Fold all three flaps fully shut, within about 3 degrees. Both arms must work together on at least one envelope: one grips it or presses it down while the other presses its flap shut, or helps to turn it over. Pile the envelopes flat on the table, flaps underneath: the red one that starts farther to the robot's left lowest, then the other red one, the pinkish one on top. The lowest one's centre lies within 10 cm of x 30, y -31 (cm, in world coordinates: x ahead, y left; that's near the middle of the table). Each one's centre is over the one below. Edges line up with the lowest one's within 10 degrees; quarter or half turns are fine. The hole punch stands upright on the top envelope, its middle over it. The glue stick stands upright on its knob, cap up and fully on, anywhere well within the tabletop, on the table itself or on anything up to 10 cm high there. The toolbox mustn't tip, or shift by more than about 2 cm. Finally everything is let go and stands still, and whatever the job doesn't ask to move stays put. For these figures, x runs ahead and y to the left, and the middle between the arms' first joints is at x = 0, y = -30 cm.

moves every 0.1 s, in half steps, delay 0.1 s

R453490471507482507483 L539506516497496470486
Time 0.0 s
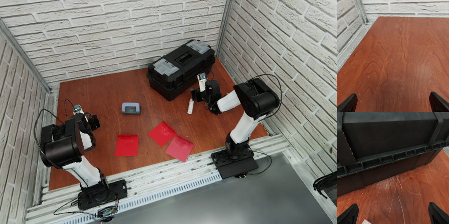C553 R550695442476540589595491530091 L398702387456541580588503547091

R406480440513464513483 L577512530494490437486
R373468410520450522474 L611506536493482415479
R363444403525444529482 L620498524488470404486
R374426399529444535476 L622502490476458401478
R379418391528442539485 L622508464464450400485
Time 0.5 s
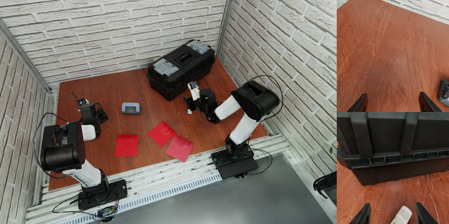C553 R531696427453536581585494552054 L416700395474557578582471549061

R392416378526442541484 L621500434456440405482
R401418367524440543491 L619490414451434412489
R418416359522440542494 L614488387446426422488
R427414352522440544500 L606492368439422431494
R454424401516458536500 L592512349434414443500
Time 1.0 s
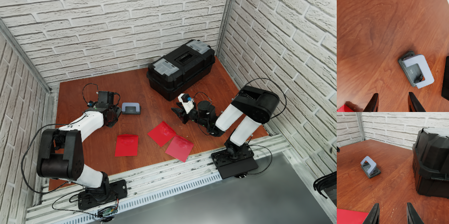C553 R510688401420517557558500581034 L443693389492582557541450577035

R475438449513478528500 L583524338430410453500
R493456489508494519500 L547524372447430470500
R496470496505498515500 L515512417465452484500
R500480498503498510500 L492498459483470494500
R500486498501498508500 L492492477492482497500
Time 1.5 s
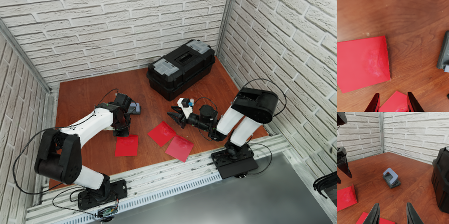C553 R505680391412504546546501589033 L457696371498596528499472596034

R500490498 L493490485494490497500
R498494498 L495490487496492500500
L495490491
L496492496
L496496498
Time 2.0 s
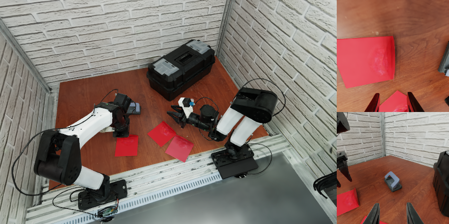C553 R505678391411501545545502589033 L456695369497597525492475596034

hold
hold
hold
hold
L495522510
L490546515
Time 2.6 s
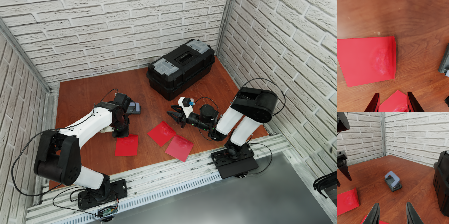C553 R505679391411501545545503589033 L456695369497597525492475597034

L490564517
L491578513
L495572514
L498562516
L501554514
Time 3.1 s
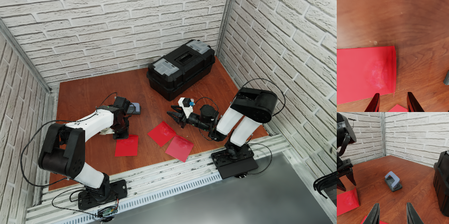C553 R505679391411501545545503589033 L454704372496597524490475596034

L503552510
L501550506
L502548502
L500538498
L501530494
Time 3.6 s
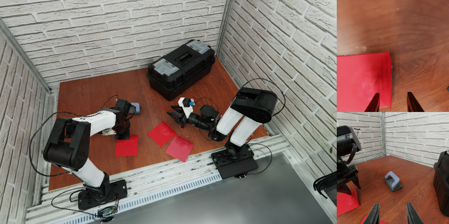C553 R505679391411501545545503589033 L454710375496596526490474596034

L501524492496504500494
L501524490496504500494
L499524486494504501488
L499524486494504501488
L499520488494504501488
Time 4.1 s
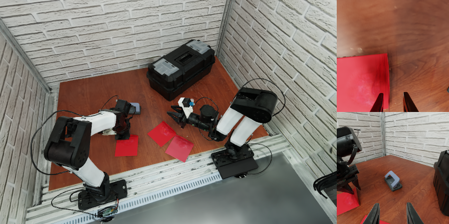C553 R505679391411502545545503589033 L454711375496596527491473596021

L501512492496502500490
L502504498498502498492
L502500500500500498494
L500500500500500500495
hold
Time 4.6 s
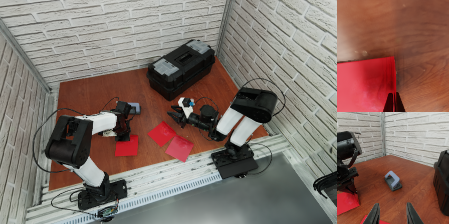C553 R505679391411502545545503589033 L454713374497597525492475596002

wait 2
L500500498500500500504
L500470496502502500500
L501440494506504499500
L504406496514508497500
L512380505521512496500
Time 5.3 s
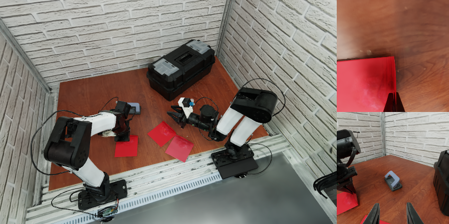C553 R505679391411502545545503589033 L454710372497597525493475597001

L526378521529520493500
L539386530533526493500
L560398542539532492500
L578400558545536491500
L597396576554538487500
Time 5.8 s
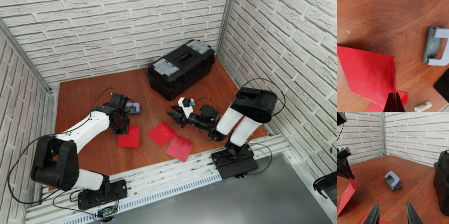C553 R505679391411502545545503589033 L459691376504591542503458591001

L609388590562540484500
L619376591568540483500
L624368587572538481500
L627360579573538479500
L625354573573538477500
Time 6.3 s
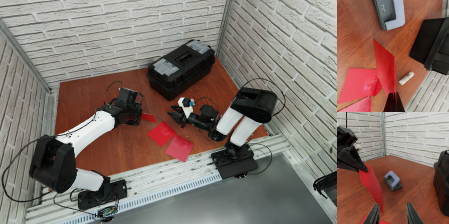C553 R505679391411502545545503589033 L477678386523574563520433571001

L591380558556526482500
L558406540540516484500
L531430527527508489500
L522444518519506492500
L520448516517504492500
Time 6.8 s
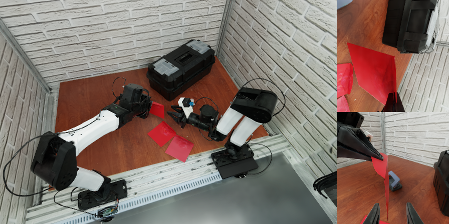C553 R505679391411502545545503589033 L488668391535558573523419553001

L520450516517504492500
L517458514515504493500
L511472507509502495500
L506486503
L502496500
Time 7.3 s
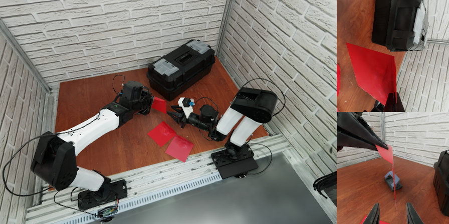C553 R505679391411502545545503589033 L490662393538552577521414547001

hold
hold
hold
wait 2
R477498512
R453496525
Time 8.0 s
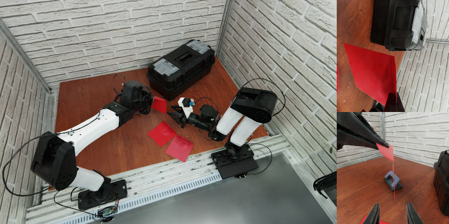C553 R505679391411501545545503589033 L491661393539551577521414547001

R443496530500500500494
R447498529500500498494
R470506515498500498488
R487510507498500496488
R498514498496500496488
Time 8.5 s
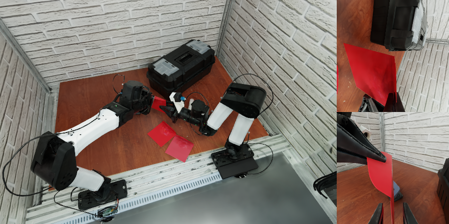C553 R495676397411500545545502589021 L491661393539551577521414547001

R500512498498500496490
R500510498498500498492
R500508498498500498494
R500508498
R500506498
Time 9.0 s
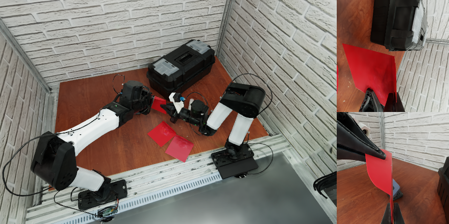C553 R495677397411501545545503589002 L491661393539551577520414547001

R500506498
R500506498
R505504507498508498500 L500500498500500500527
R511504515500514498500 L500500500502500500527
R511504513500512498500 L497514492496500504516
R507500507500506500500 L491526485489502507500
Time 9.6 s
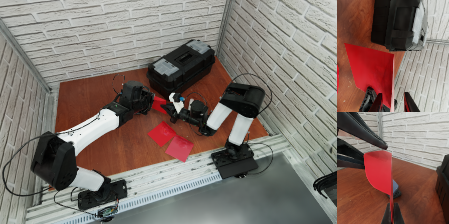C553 R496678398412502548548503588001 L491661393538552577520414547027

R499500494500496500500 L488538477483502510500
R493500485500490500500 L485546472478502514500
R489500473500482500500 L485544472480500514500
R484500464500474500500 L485540474481500512500
R482498458500470500500 L488530481487500509500
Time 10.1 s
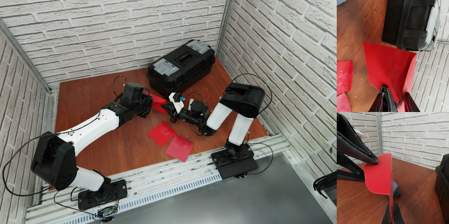C553 R495678397412502547547503588001 L489667390536560571525420555027

R483498454500470500500 L491520485491500507500
R487498467500476500500 L495512491495500506500
R493496475502484502500 L495510493
R496496483502488502500 L496508496
R497494488502492502500 L496506496
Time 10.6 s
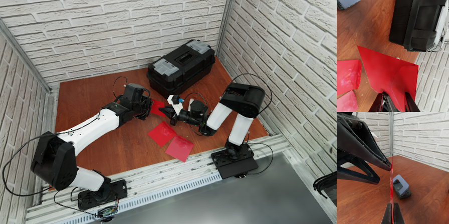C553 R493679392407503536536503593002 L488669389535564569527423558027

R499492490502494502500 L496506496
R499492492502494502500 L496504498
R499492492 L496504498
R501492494 L498504498
R500492496 L498502498
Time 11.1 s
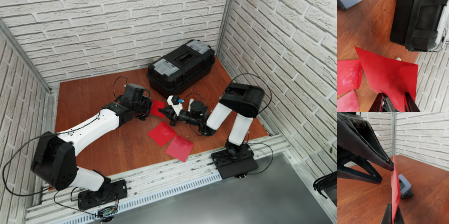C553 R492679391406503534534503594002 L488670388534565568527424559027

R500492496 L498502498
R502492498
R502492498
R500494500
R498494498 L496502500
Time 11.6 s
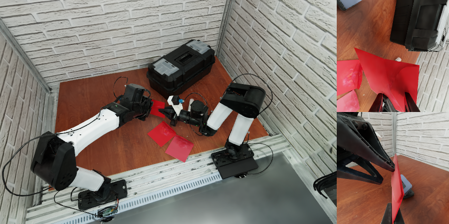C553 R492679391406503533533503594002 L488670388534565568528424558027

R498496500 L496502500
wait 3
L492498481
L484496458
R522482520509510493500 L478492441
R546470543518518482500 L479486435
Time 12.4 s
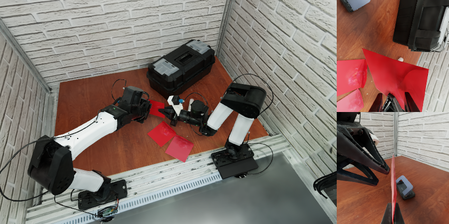C553 R492678390405502532532502595002 L486670384533565568528424559027

R571464552523524472500 L488488459
R583486553520528462500 L496498478
R584522541513528449500 L530538505476510514500
R587542535508526441500 L560572518457522528500
R594554544509530435500 L584598527442532538505
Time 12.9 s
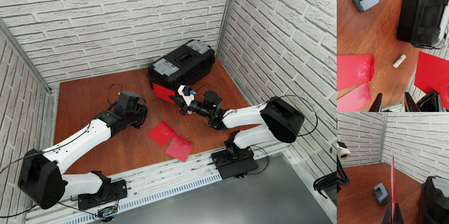C553 R507661398411499546545481587001 L485671379532569565532427561027

R597556552509532431500 L590604519440538540505
R602568563510532421500 L584610501438540540500
R605574571511532415500 L578622488436542540500
R617576578510530406500 L549590477451530529500
R620574581510528403500 L519552470466518517500
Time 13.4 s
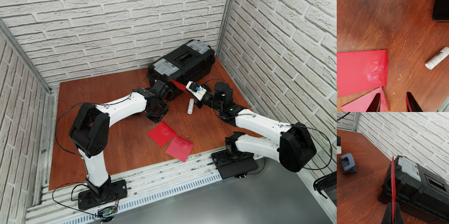C553 R529664411429522567551450570001 L502693386520593530561464570031

R624572581506524402500 L499512468481508506500
R622574581502520404500 L502496484490504501500
R622580581495516409500 L507492493492502497500
R618576583493512415500 L509492495494502495500
R610580588490508425500 L508494497
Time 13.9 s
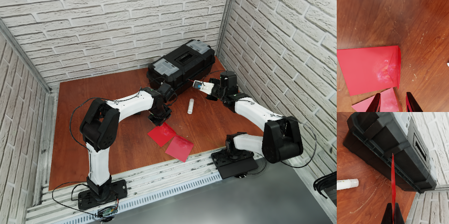C553 R553675429461549578526425561002 L503697383516597520567475570031

R603580593491504433500 L504502496
R601586593490502439500 L500504496
R601584593492502443500
R569550567498500460500
R540518540503500474500
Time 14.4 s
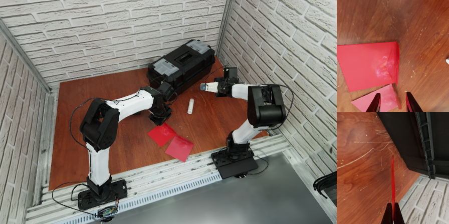C553 R572694445484568572499427568002 L504696382517597518567475570031

R518496518505500486500
R513496513503502492500
R513498509501504494500
R511502507498506496500
R510504505498504498500
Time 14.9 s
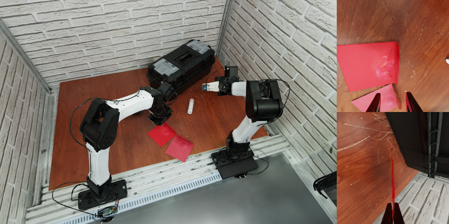C553 R575694448488566574493425566002 L504696382517597518567475570031

R506510501
R504510498
R504508498
R502504498
hold
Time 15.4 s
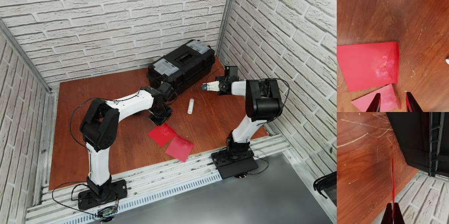C553 R576694449490567574493426566002 L504696382517597518567475570031

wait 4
L507522507
L515542512
L517554514
L519554514
L517544512
L517538512
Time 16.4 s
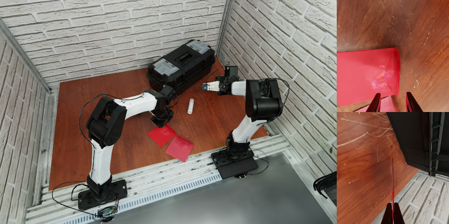C553 R576694449490567574493426566002 L505705384517597517567476570031

L515534508
L512532505
L510528503
L508526505
R497460468 L506516503
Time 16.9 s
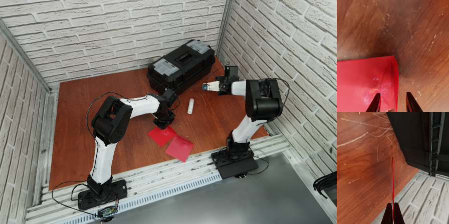C553 R576694449490567574493426567002 L507711386517597518567475570031

R494418437500498500500 L504510500
R494382405 L502504496500500502494
R491372389504494500500 L502504496500500502494
R487402376498492500500 L499468494502498500488
R480436367490488499500 L497434492506498499488
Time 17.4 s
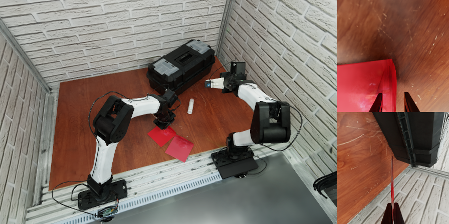C553 R576674437489562578493421561002 L508713386518597518567475570024

R453468374488476499500 L488396495513492493488
R431482388492468501500 L483358504522488486491
R399500409498452502500 L467336523530482481493
R379508425504444502500 L451342531532476479495
R362522434508436505500 L421362546532468479500
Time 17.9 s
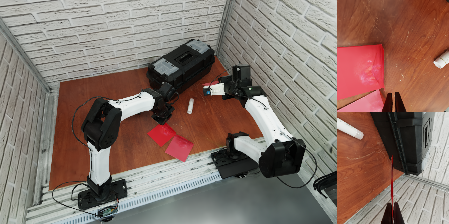C553 R564663416475560576483420557002 L507695387524593528562463569002

R354530435509432507500 L402378558534462479500
R358522433513434511500 L387386565541458476500
R358504433520436516500 L385386567547456475500
R365498446522444518500 L375392564553454473500
R369500462520452520500 L371396563561452472500
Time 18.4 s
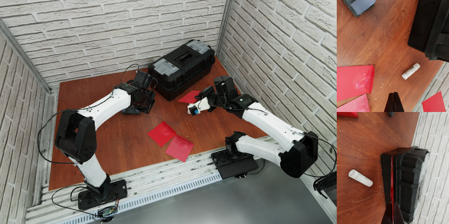C553 R534670401442557558462418543002 L487676397524582552538443573000

R376510493516464518500 L360408554567452473500
R378520516514474518500 L352414547571450473500
R382530534514482518500 L401422540558466480500
R383532542516486520500 L452424535546482487500
R389540541516488522500 L495426530535494492500
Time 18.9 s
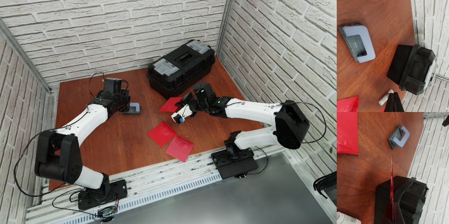C553 R511682400431557544454418534001 L460670403513562577509422562000

R390540537518490524500 L502440518525498495500
R397548526517490526500 L501452510519498496500
R401552520517490526500 L501458506517500496500
R430512517517494526500 L502462504514500497500
R452472513518496524500 L500472502510500497500
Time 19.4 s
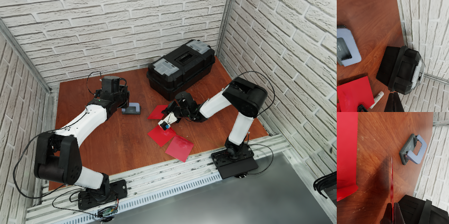C553 R494705404428557539452418531002 L459664406513554583506416554000

R467440513518498524500 L500490500
R475450507514498520500
R484464502511498513500 L500508500
R486472499507498511500 L500508498
R490480497505498507500 L500506500
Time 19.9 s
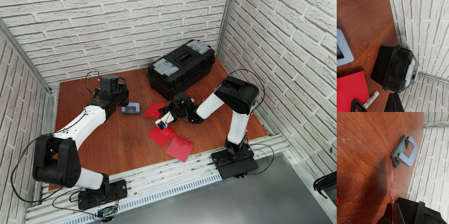C553 R490701406423549542458413526001 L460661406513550585505414550000

R494484499504500504500 L500506500
R498490500 L500506500
R500492502 L500506500
R500494502 L500504500
L500504500
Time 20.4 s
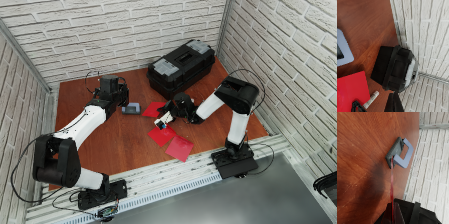C553 R489699406422546542460411524001 L460661406513550585505414550000

L500504500
L500504500
L500504500
L500504500
R529472495 L502504500
R555442490 L502504500
R584428481500502498500 L543532494481514508510
R599446472495502491500 L583560490466526515510
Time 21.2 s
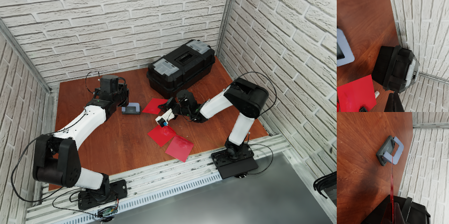C553 R492689406420541545465409521001 L460662406513552585505414551001

R602490462490500483500 L617578480454538521516
R603520458484498478500 L622582470451544525510
R604548470482500476500 L613580453449544527513
R602564484482502478500 L606582443449546529508
R597584510482504480500 L602584426449548531509
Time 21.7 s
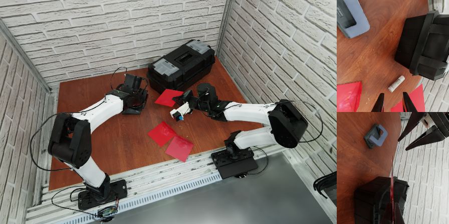C553 R511674404422536551470407520001 L483678402524575561529434570024

R594596526484506482500 L599586416446548533506
R594602540485506486500 L590584403446548535500
R594598546491506493500 L585580394446550537500
R557566528 L549554419461536528500
R518532504502490502500 L513528447476520520500
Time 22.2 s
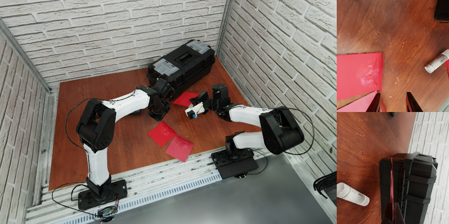C553 R534690415434547558467412534001 L505694388521594527561465571031

R487502487506482503500 L489506471487508511500
R489504487504486502500 L485494490493502505500
R495512485498490500500 L490492497
R497514488498492500500 L492492499
R497518488496494500500 L494494501
